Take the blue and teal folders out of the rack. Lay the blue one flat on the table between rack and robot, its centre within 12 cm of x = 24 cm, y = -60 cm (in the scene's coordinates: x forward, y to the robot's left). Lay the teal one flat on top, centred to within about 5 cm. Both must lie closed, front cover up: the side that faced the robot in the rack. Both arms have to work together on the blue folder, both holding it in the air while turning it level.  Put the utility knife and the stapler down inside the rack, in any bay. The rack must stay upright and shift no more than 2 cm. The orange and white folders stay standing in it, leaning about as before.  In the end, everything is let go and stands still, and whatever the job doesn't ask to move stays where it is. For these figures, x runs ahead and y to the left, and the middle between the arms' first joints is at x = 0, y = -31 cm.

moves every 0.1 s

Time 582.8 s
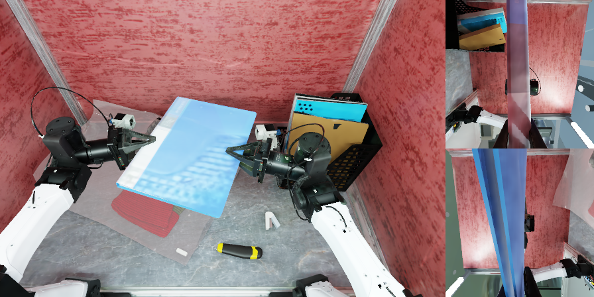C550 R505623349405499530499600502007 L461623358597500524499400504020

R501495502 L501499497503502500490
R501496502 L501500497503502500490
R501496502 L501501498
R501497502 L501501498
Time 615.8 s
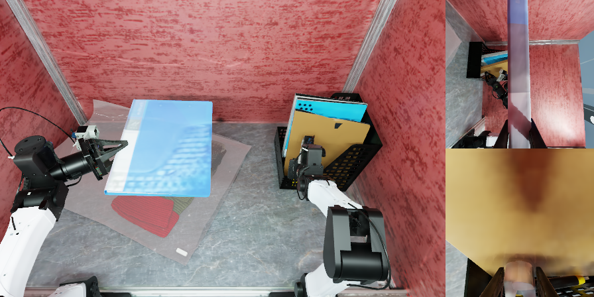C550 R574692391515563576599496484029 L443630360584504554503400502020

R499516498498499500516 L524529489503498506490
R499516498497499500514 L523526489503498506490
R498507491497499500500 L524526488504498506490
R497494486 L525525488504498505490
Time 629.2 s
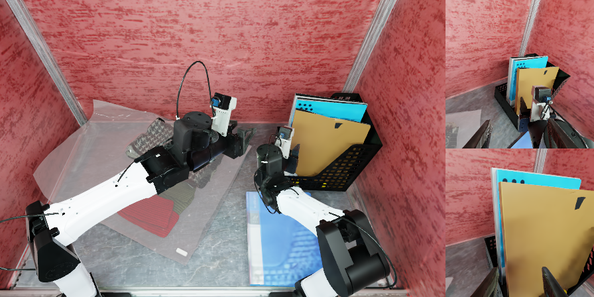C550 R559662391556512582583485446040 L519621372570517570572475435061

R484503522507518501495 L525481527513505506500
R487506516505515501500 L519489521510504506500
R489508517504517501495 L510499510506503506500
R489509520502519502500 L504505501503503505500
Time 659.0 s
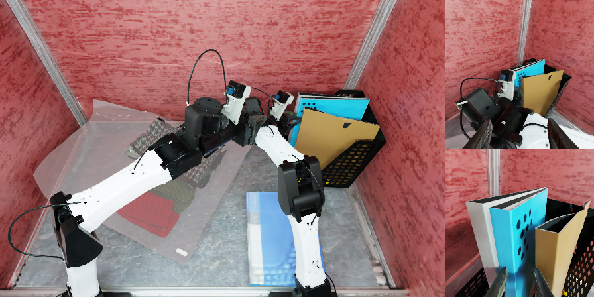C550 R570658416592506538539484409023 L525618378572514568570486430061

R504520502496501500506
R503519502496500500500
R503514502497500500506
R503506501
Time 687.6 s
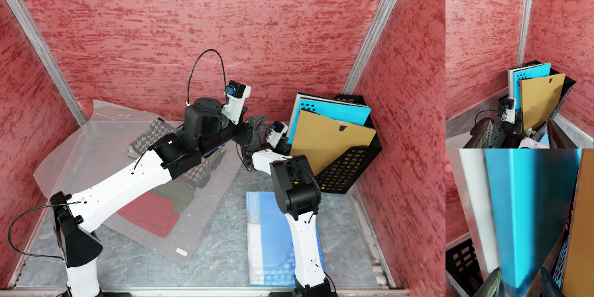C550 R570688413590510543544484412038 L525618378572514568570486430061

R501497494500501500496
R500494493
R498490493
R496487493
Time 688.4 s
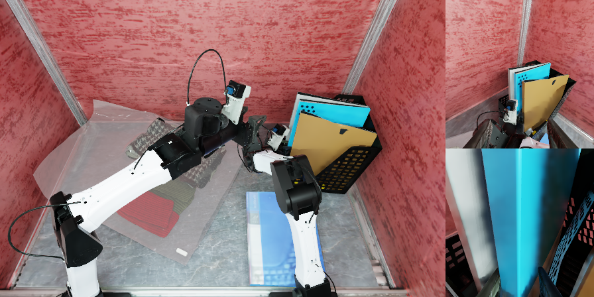C550 R571690411590512542543481412034 L525618378572514568570486430061

R494479492504500499500
R494481493504500499500
R494483494503500499500
R494485493503500499507
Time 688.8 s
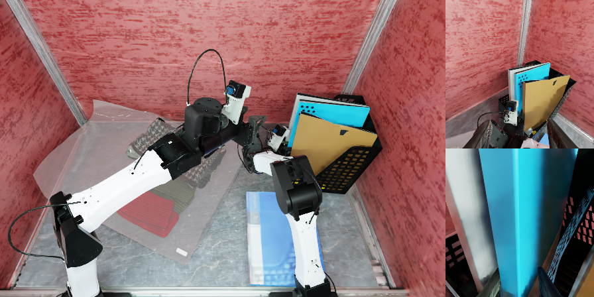C550 R571691410590512542544482412033 L525618378572514568570486430061

R494485494503500499500
R495485494503500499500
R495485494
R495485494
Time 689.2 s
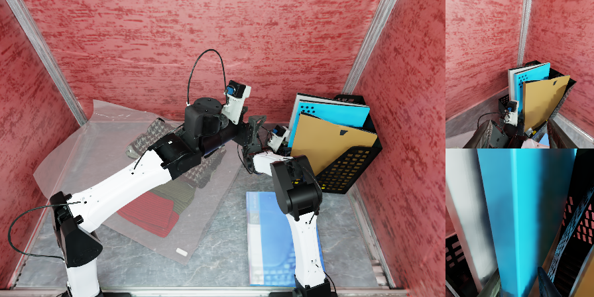C550 R571691410590512542544483412033 L525618378572514568570486430061

R495485495
R495485495
R495485496
R495485497
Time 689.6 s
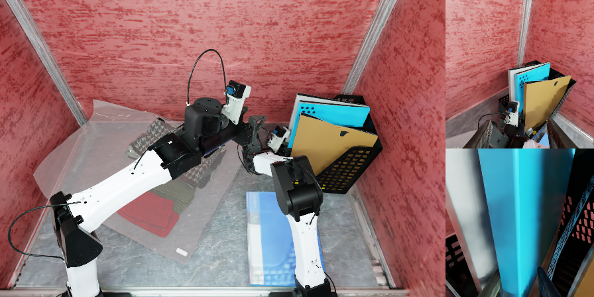C550 R571690409590512542544483412032 L525618378572514568570486430061

R496486498
R497487498
R498490499
R498494499
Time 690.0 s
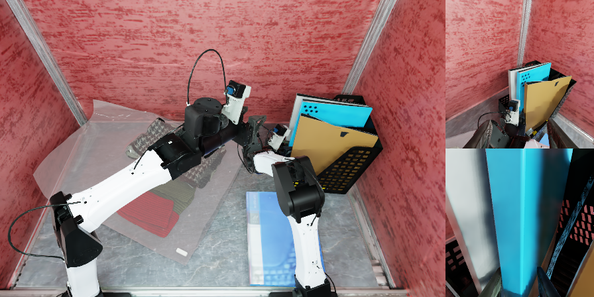C550 R571688409590511542544484412031 L525618378572514568570486430061

R499496500
R499497500
R499497500
R499497500
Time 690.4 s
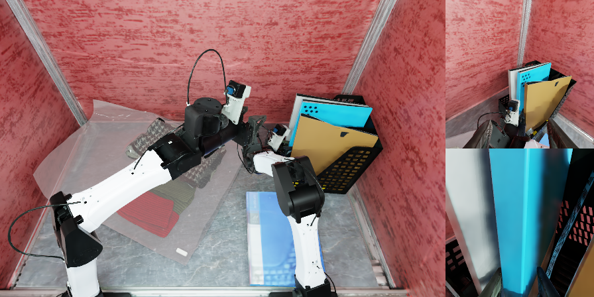C550 R570688409590511542543483412031 L525618378572514568570486430061

R499497500
R499498501
hold
hold
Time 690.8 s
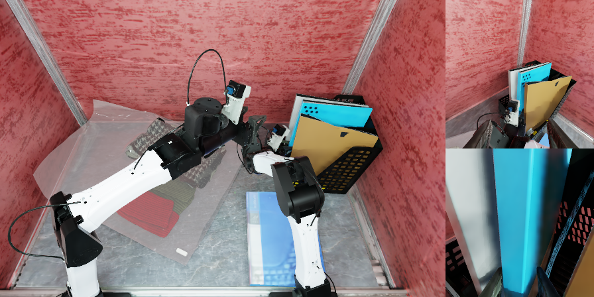C550 R570687408590510542543483411031 L525618378572514568570486430061

hold
hold
hold
hold
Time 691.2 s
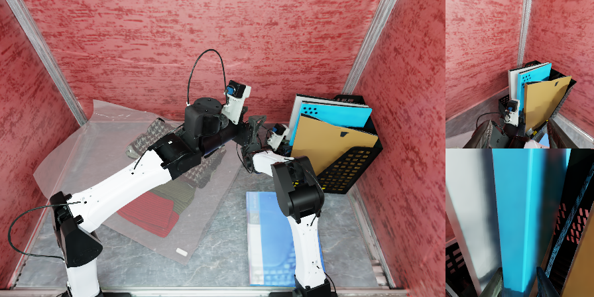C550 R570686408591509541542484411030 L525618378572514568570486430061

R501503501
R500505501
R500505501
R501502503499499501514
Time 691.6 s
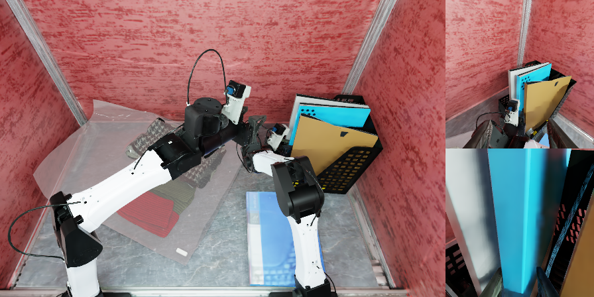C550 R570686409591508541542484411033 L525618378572514568570486430061

R502499505
R503497506499499501496
R504494508500500501491
R506494508
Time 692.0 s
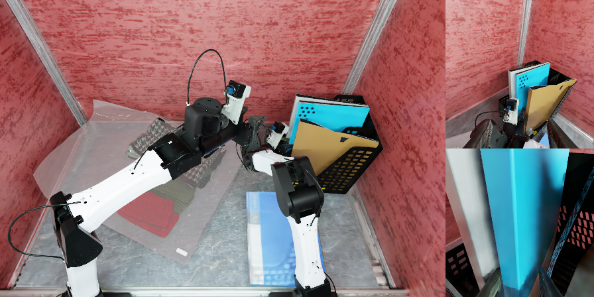C550 R569684410591508541542484411034 L525618378572514568570486430061

R507494508
R507502506
R506507505
R506510504
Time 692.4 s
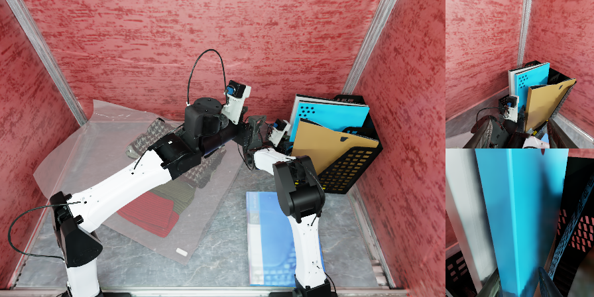C550 R571683410591508541542484410034 L525618378572514568570486430061

R506514504
R505516503
R505519502
R505522502497500501500
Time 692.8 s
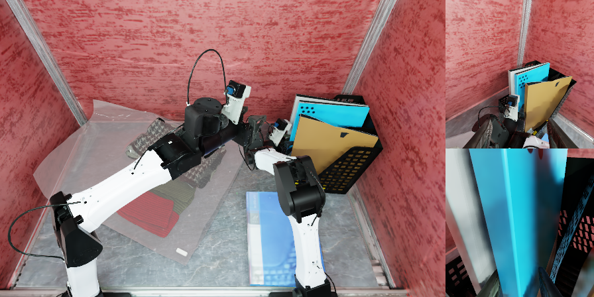C550 R571682411591507541541486410034 L525618378572514568570486430061

R506523502496500501500
R505522502496500501500
R505522502496499501500
R505522502496499501500
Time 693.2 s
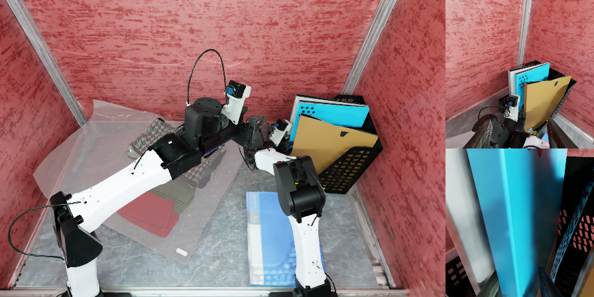C550 R571682411591508541541487410034 L525618378572514568570486430061

R505522502496499501500
R505522502496499501500
R504521502496499501500
R503519502496499501500
R503518501496499501500
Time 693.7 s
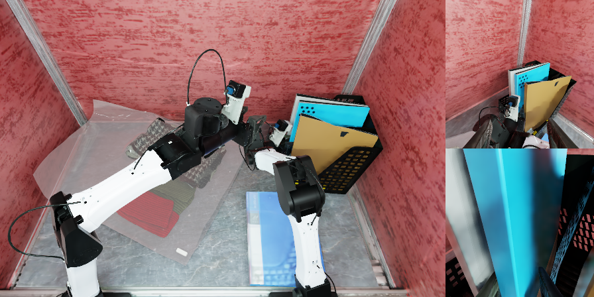C550 R572684411591507540540487410035 L525618378572514568570486430061

R502517501496499501500
R502512501496499501500
R501508501497499501500
R501505500
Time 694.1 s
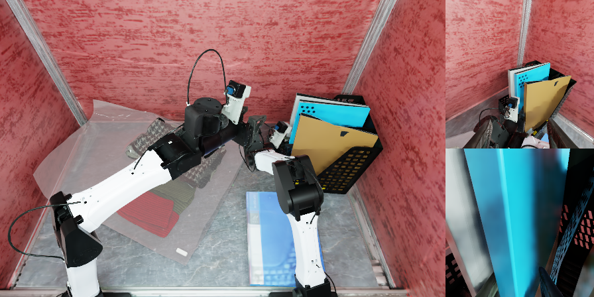C550 R572686411592508540540486410035 L525618378572514568570486430061

R501505500
R501505501
R501504501
R501504501
R501504501
R501504501
R501504501
R501504501
R501504501
R501503501498500500500
R500503500498501499500
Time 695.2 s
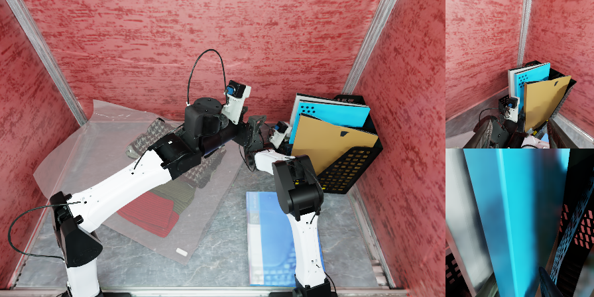C550 R572686411591508540540485410035 L525618378572514568570486430061

R500502500
R500500499500503498500
R499493500502502498495
R499491500502502498495
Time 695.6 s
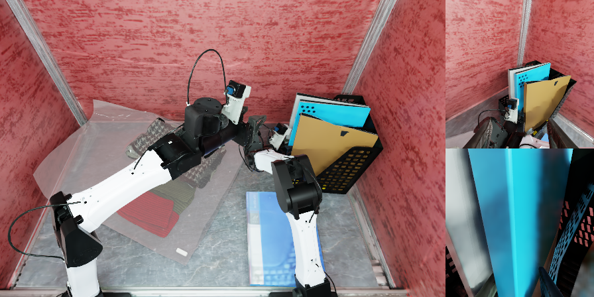C550 R573689411592509539540482410035 L525618378572514568570486430061

R498491501502501499495
R498491501502501499506
R498491501
R498491501
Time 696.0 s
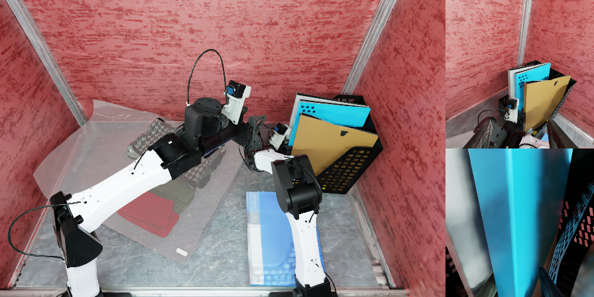C550 R573689411592509538539482410035 L525618378572514568570486430061

R498491501
R498491501
R498491501
R499492501
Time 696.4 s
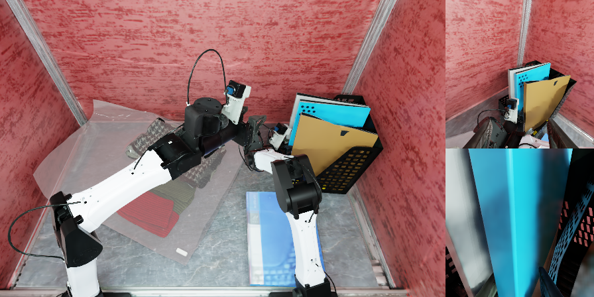C550 R573689411592509538539482410035 L525618378572514568570486430061

R498492500
R498492500
R499492500
R499492500
R499492500
R499493500
R499493500
R499494500
R499494500
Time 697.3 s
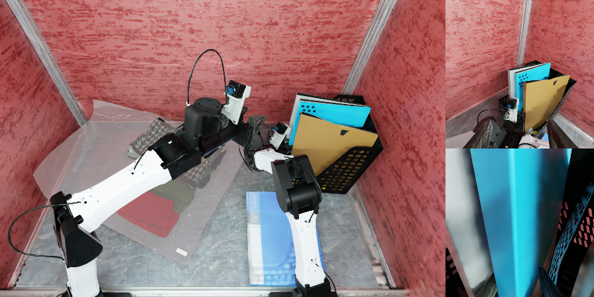C550 R573688411592508538539483409035 L525618378572514568570486430061

R499495500
R499496500
R499497499
R499497499
R499497500
R499497499
R498491500
R497484500
R496478500
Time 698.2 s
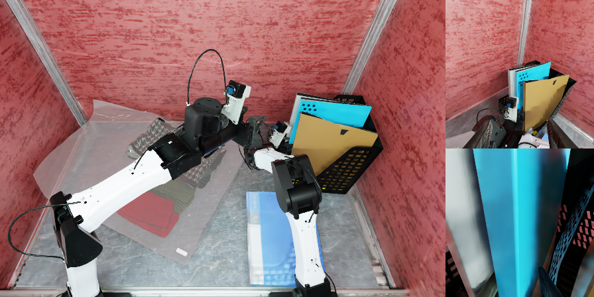C550 R573686412592507537538483409034 L525618378572514568570486430061

R496475499
R495476498
R495478497499500500506
R495479497
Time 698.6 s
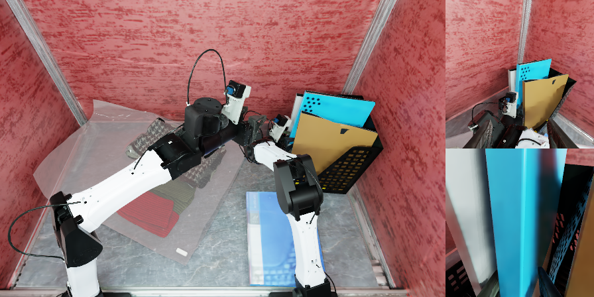C550 R571679412592507537538484409033 L525618378572514568570486430061

R496479496
R497485495
R497492495
R498496495
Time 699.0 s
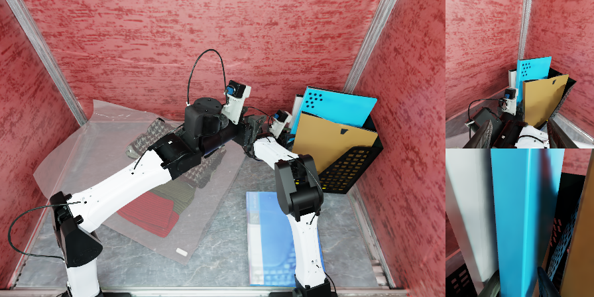C550 R571675412593508537538483409032 L525618378572514568570486430061

R498497496500500500506
R498497497
R498497497
R498498498
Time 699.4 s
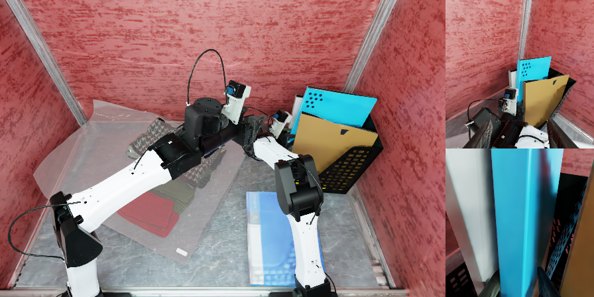C550 R571675412593508537538482409032 L525618378572514568570486430061

R498498498
R498498499
R499498500
hold
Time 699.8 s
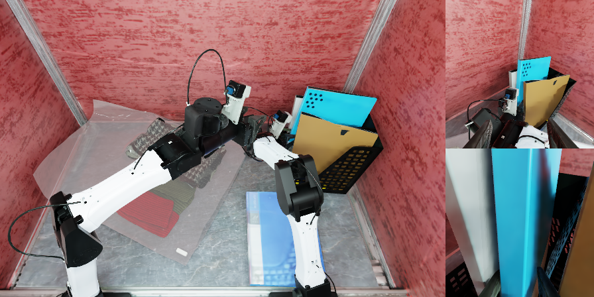C550 R571675411593508537538483409031 L525618378572514568570486430061

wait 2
R499493500
R498488501
R498482501
R498480501
R498480500500499500506
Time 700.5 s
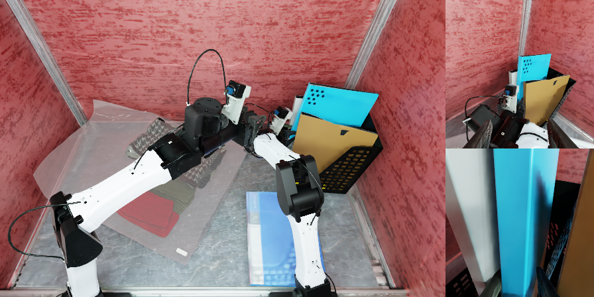C550 R570670412593508537537484409030 L525618378572514568570486430061

R499482500
R499483500
R499483502499498500506
R499489502
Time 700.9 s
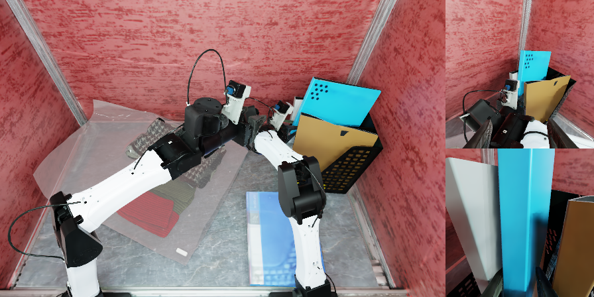C550 R570664412592507538538485409029 L525618378572514568570486430061

R501496502
R502504502
R503508502
R501511503
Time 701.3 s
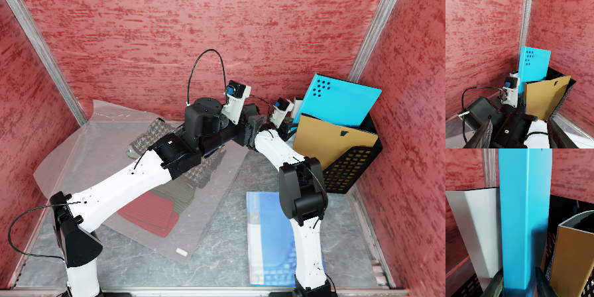C550 R569661412592507538539485409028 L525618378572514568570486430061

R499513503
R497514503
R495516504
R496516504
